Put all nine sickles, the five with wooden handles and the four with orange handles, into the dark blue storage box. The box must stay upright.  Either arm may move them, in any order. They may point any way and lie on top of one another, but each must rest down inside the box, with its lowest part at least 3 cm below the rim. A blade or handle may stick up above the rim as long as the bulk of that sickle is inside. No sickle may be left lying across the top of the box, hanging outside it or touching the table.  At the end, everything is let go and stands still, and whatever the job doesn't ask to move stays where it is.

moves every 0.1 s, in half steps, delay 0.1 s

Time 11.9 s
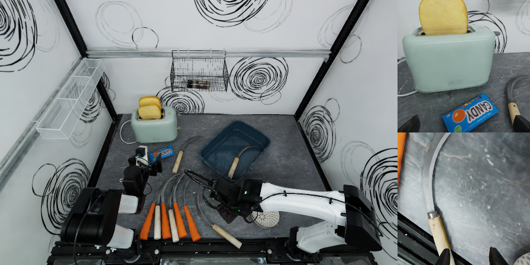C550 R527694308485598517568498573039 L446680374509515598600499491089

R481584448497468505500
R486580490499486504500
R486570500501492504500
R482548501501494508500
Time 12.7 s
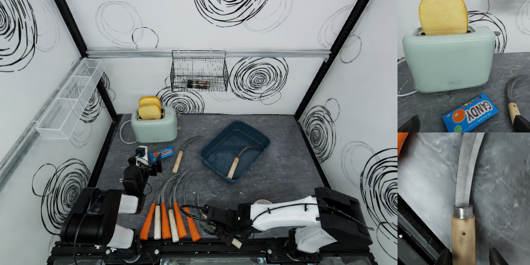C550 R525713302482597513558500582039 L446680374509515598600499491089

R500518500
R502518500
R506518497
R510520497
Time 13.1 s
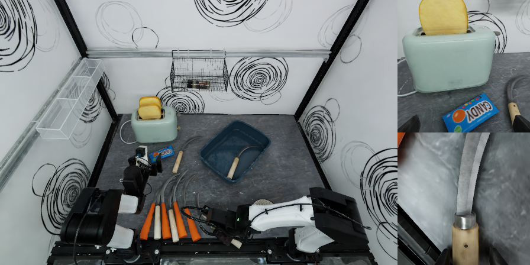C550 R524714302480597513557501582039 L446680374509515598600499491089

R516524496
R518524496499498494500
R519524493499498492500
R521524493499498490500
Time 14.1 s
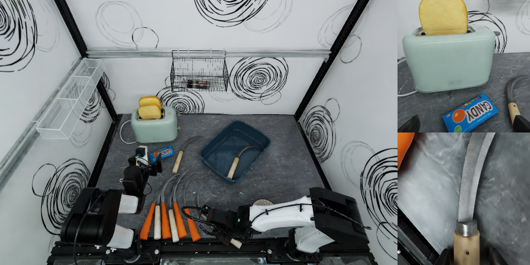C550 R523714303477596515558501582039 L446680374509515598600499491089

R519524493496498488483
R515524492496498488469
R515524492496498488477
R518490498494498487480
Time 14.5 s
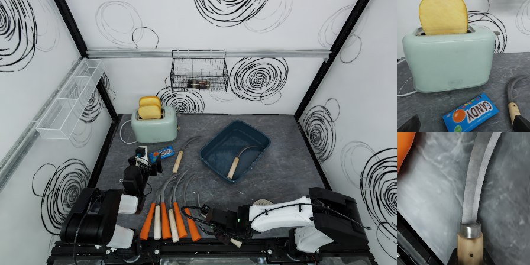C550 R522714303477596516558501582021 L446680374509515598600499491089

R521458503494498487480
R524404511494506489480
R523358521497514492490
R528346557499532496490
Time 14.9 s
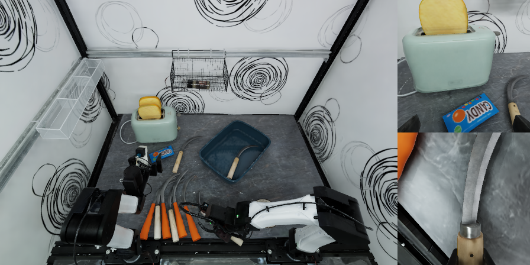C550 R522705305479597514560501580021 L446680374509515598600499491089

R540362587497548494490
R563422620496564488490
R571464635494570487490
R564492642494576487490
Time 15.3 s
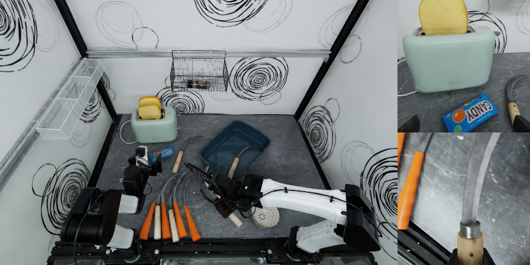C550 R524687321479596520578504563021 L446680374509515598600499491089

R553498648497578490490
R541492650499580496490
R539486652504582497490
R540486656504582497490
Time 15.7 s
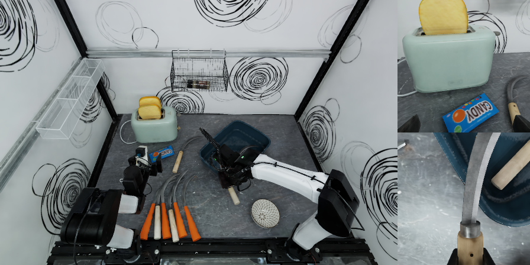C550 R532688350493597524598502520021 L446680374509515598600499491089

R542490656503584495490
R546498655501582496490
R547506651501580494490
R545550619499572494490
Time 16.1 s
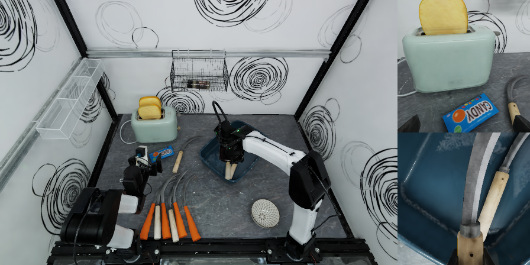C550 R536688375501596527599504484021 L446680374509515598600499491089

R541592589499564492490
R532614540497544492490
R517608520499526494490
R511574507506514497490
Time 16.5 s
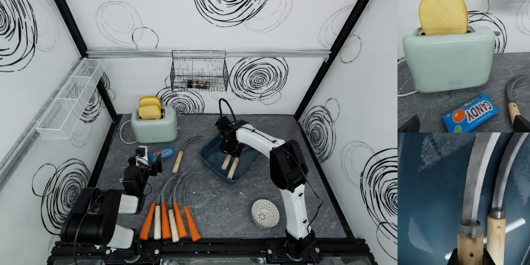C550 R542705388511597521589500455020 L446680374509515598600499491089

R514552502508508497490
R516538500508504497490
R518528499506504497490
R514520498
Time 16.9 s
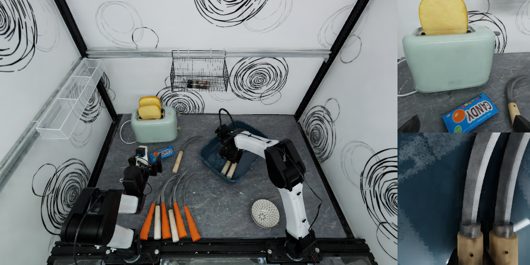C550 R543713387512597523588500453020 L446680374509515598600499491089

R509518493
R509522489498502500506
R510530484
R512536482
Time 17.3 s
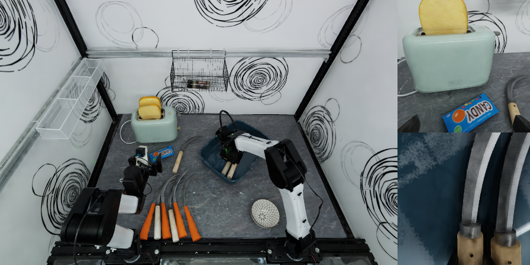C550 R543714388512596526588502453021 L446680374509515598600499491089

R513544480494502497500
R513544480494502497500
R513544480491502495500
R513544480489502495500
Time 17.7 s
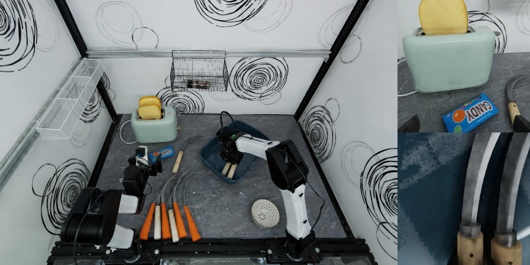C550 R543714388510595529588505453021 L446680374509515598600499491089

R513544480489502493500
R513544480489502493500
R513544480489502493500
R513544478489502493500
R513544480489502493500
R510526484489502493514 L526504466488494502460
R509506491489502493511 L551508432478488501460
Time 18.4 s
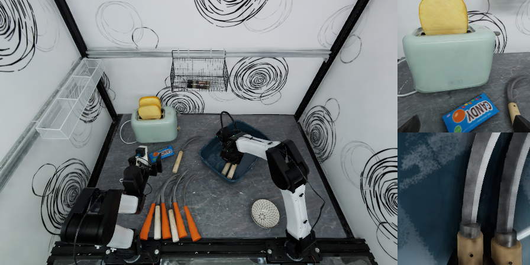C550 R543714388510595529588505453024 L446680374508516598600500492071

R510488488489502493506 L581514388458476502463
R512470484489502493500 L578540364434462501483
R514424484491502495500 L562574350410444505491
R514382484493502495500 L546584340394432511500
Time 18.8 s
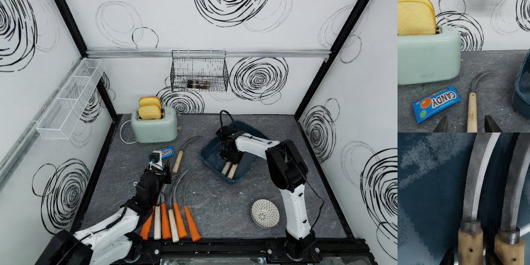C550 R543713387511596526588503453031 L467673360514523596599493488034

R518346481 L549586317391426513500
R525326474 L559570290391426511500
R557350444 L557554286402428510500
R587386415493502495500 L547538287414428508500
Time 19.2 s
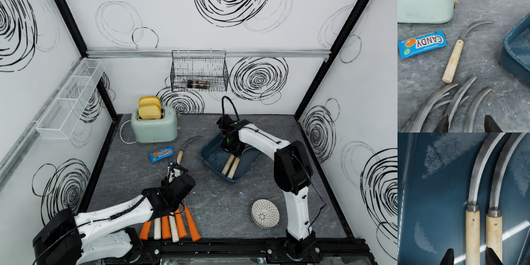C550 R543693388510595528588505453031 L482684345503562578599490504034

R616436389489502493500 L523530315435432511500
R623470384491500493500 L495530349449440513500
R618486389493496495500 L458522405468452517500
R609488398497494496500 L437510456484464516500
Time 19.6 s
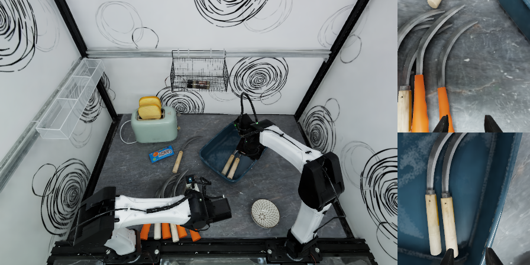C550 R560684372513596524586501450031 L497688321492583555597493524034

R592484419502494500500 L445500483492476515500
R581484430504494499500 L460496491496486513500
R559488447502492500500 L469496494498492512500
R547492457500492500500 L471496496498496512500
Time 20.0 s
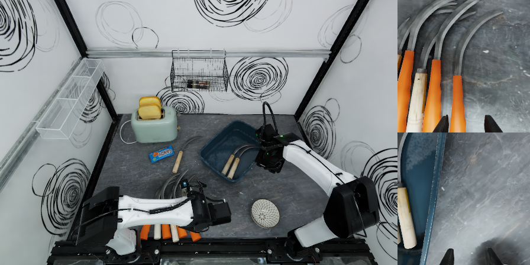C550 R577682357513596524586501449031 L493689317486586550593495536034

R525494474500492500500 L473496498498496512500
R512494484500494498500 L473496498498496512500
R503494492 L473496498498498512500
R503494494 L473494498500498512500
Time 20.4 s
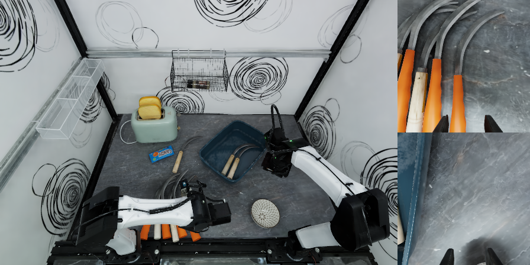C550 R580682355512596524587501451031 L493689317486586549593495536034

R503494494 L473494498500498512500
R503494492 L473494498500498512500
R503494492 L473494498500498512500
R505494491 L473494498500498512500
R505494491 L476494499500498512500
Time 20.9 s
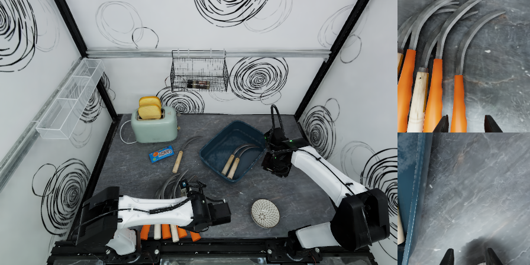C550 R580682355512596524587501451031 L492689317485586549593496536034

R505494491 L482496499499498510500
R503494492 L488496502501498506500
R503494492 L492496503
R503494492 L494498503
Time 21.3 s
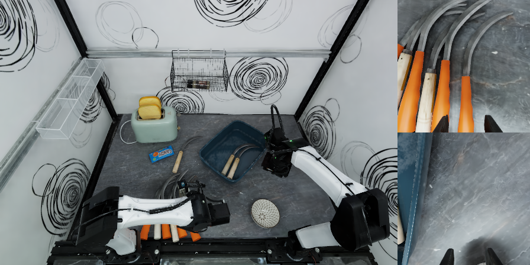C550 R580682355512596524587501451031 L490689316481585548593499537034

R505494493 L496498503
R505494493 L496498503
R505494493 L496498503
R503494492 L496498503
R503494492 L496498503
R503496494 L496498503
R505498493 L496498503
R505498493
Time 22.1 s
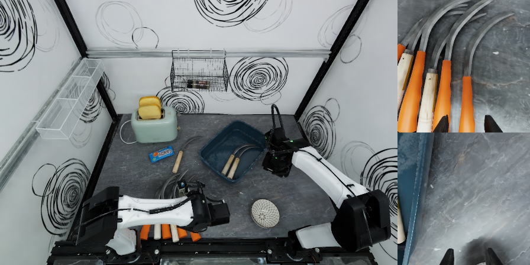C550 R580682355512596525587502451031 L490689316481585548593500537034

R503498494
R503498494
R503498494
R505498493
R505498493 L503528504
R503498494 L505558503500502500500
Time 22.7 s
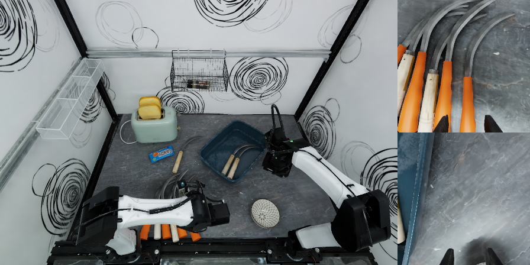C550 R580682355512596525587502452031 L490689317480585549593500537034

R503498494 L506586501
R503498494 L506600501
R505498493 L514588502
R503498494 L517576504501502492500
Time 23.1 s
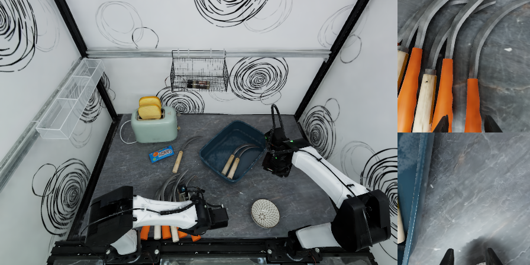C550 R580682355512596525588502452031 L488702316477585548593504537034

R503498494 L517560504501502492500
R503498494 L512552502501504494500
R503498494 L508542501501504494500
R503498494 L506536501
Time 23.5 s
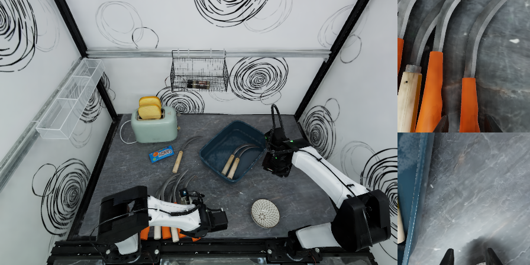C550 R580682355512596525588502452031 L490709317479585549593502537034

R503498494 L504530499
R503498495 L502528500
R503498495 L498528498
R503498495 L495526497
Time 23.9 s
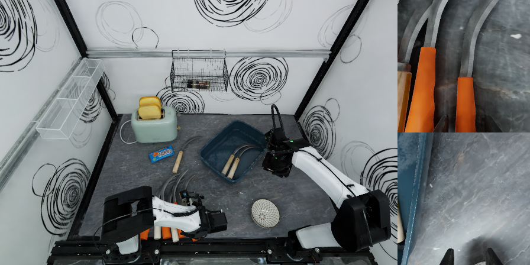C550 R580682355512596525588501452031 L491712317481585549593500537034

R503498495 L493526495
R503498495 L491526493
R503498495 L491522495
L493516495
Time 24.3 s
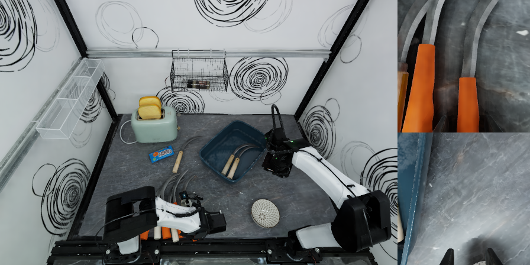C550 R580681354512596525588501452031 L490714317481585549593499537034

L495516495
L495516493
L495516493
L495516493
L495516493
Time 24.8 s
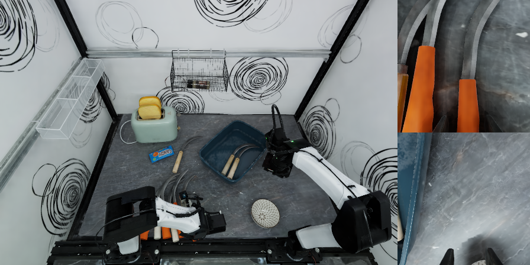C550 R580681354512596524588501452031 L490714317481584550593499537034

L495516491
L497516490494500501500
L496516488492500501500
L496516488492500501500
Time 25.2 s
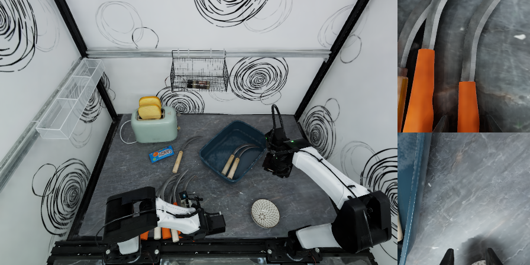C550 R580681354513596524588501452031 L490714318481583552593499536034

L499516490492500501488
L501516490492500501488
L503516492492500499471
L507516493492500497476
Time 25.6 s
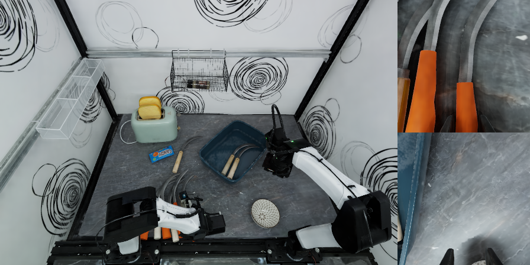C550 R580681354513596524588501452031 L489714318480583552593500536023

L507480493492498497478
L509444493492498497478
L509386493492502497478
L506336497494504497490
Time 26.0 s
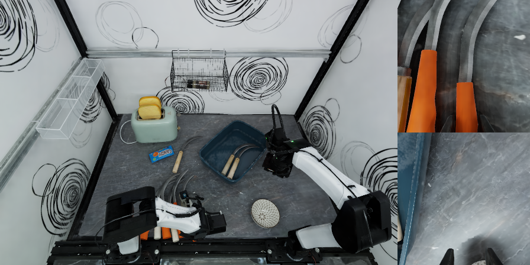C550 R580681354513596524588501452031 L490711318480584551593500536022

L517336534496516501490
L522360568495526509490
L535422608496538517490
L557462631496550517490
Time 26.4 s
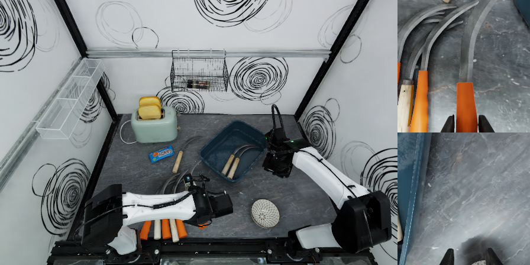C550 R580681354513596524588501452031 L497687326488584552595493532022

L580492642498562512490
L604496651499568504490
L621488655501574496490
L629480660505576491490
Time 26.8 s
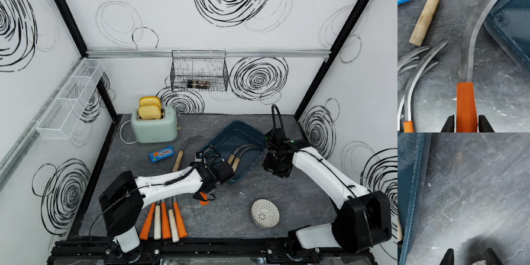C550 R580681354513596524588501452031 L504687348491585551599504511022

L632478661507576489490
L630478662507574489490
L629480660507570489490
L625484658507568489490
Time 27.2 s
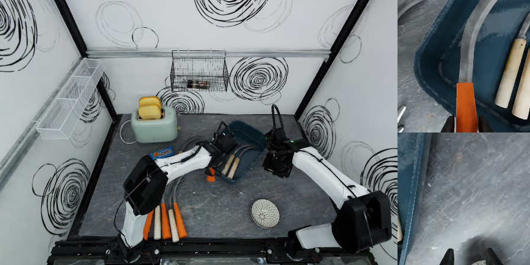C550 R580681354513596524588501452031 L520688374507586550598503481022

L604532625505562491490
L581580590503558494490
L552608541499542496490
L543604522503530492490
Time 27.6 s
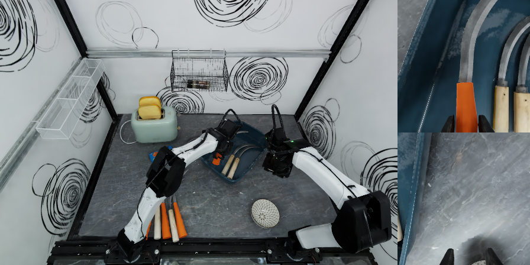C550 R580681354513596524588501452031 L531698394520587546590503457022

L544560512508518487490
L546530510512512482490
L546516508510508484490
L541520502508506487490
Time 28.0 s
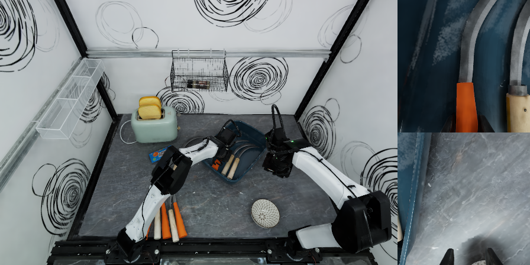C550 R580681354513596524588501452031 L533711394523587544587502451022

L538522499505506489490
L533524493503506492490
L525532490501506492490
L516540488501504494490
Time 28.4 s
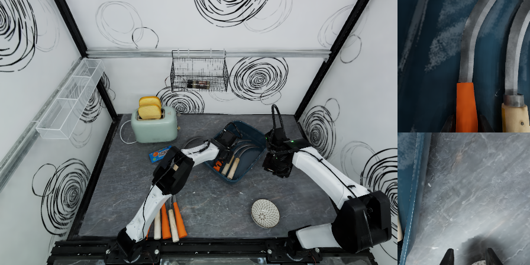C550 R580681354513596524588501452031 L536714395526585547586501450022

L508550483499504494490
L501560476497504496490
L501560476494504499490
L501560476492504501490
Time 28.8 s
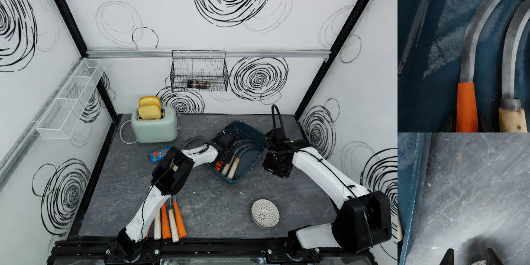C550 R580681354513596524588501452031 L537713395529581551587500450022

L501560476488504504490
L498562474488504504490
L498560474488504504490
L498560474488504504490
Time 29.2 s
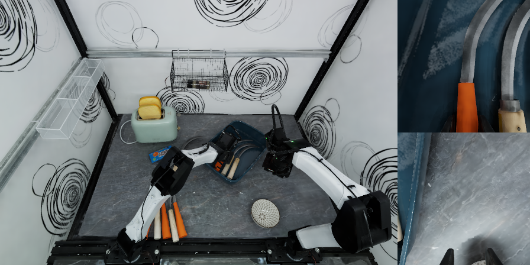C550 R580681354513596524588501452031 L537713395529581551587500450022

L498560474486504504490
L498562472487506506490
L503534479487506506514
L510506486487504506509
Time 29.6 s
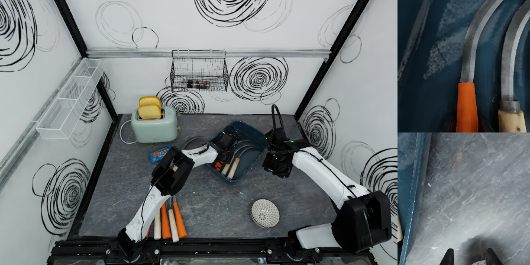C550 R580681354513596524588501452031 L537713396529581551587500450022

L510478486486504504508
L510448486488504502500
L504396487492502499508
L501346492497498494508
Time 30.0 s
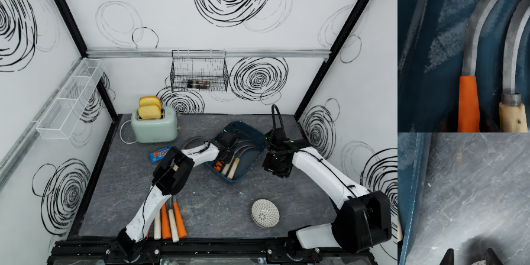C550 R580681354513596524588501452031 L536712394525585546586502450033

L460332489499492492500
L415332484499488492500
L374374477499482494500
L342426480495478495500
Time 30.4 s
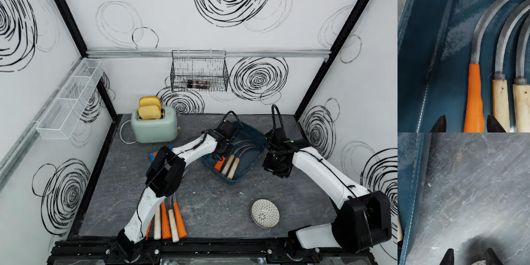C550 R580681354513596524588501452031 L529694391522587545588502452038

L333472479494476497500
L344486481494476497500
L357480486499480492500
L365468491505482489500
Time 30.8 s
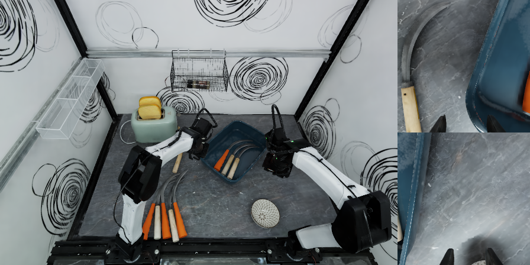C550 R580681354513596524588501452031 L495694385508592538595504469038

L374490495509484489500
L387518500509488489500
L436550507510494488500
L482562517512500488500
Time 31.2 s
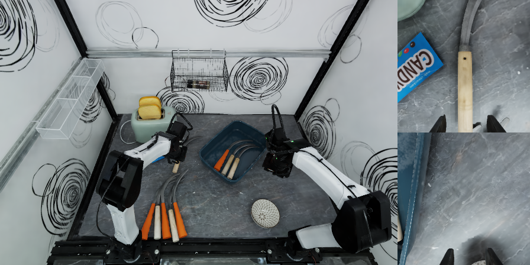C550 R580681354513596524588501452031 L470701380502594535598505481038

L516550528516504488500
L529544534518506487500
L527536531514506488500
L524526527513506490500
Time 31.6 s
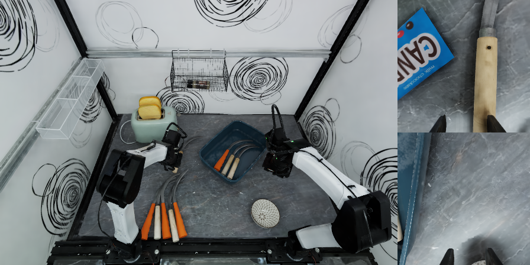C550 R580681354513596524588501452031 L470709381504592538598503482038

L518530516507506493500
L513536506501504496500
L508536499
L511520509503504495500
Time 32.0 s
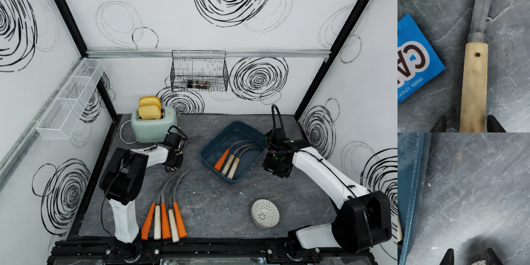C550 R580681354513596524588501452031 L471714383506592539598502481039

L514512512507504495500
L513516506505504495500
L510520501503504495500
L507526495
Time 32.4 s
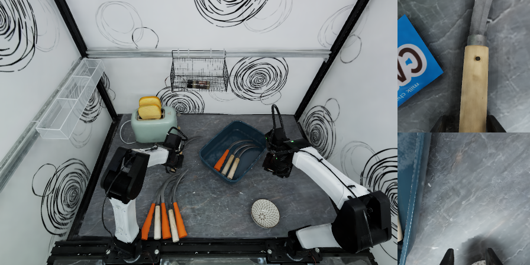C550 R580681354513596524588501452031 L471714384507590542598501481039

L505532489
L502536484
L501536480494504499500
L501536478490504501500
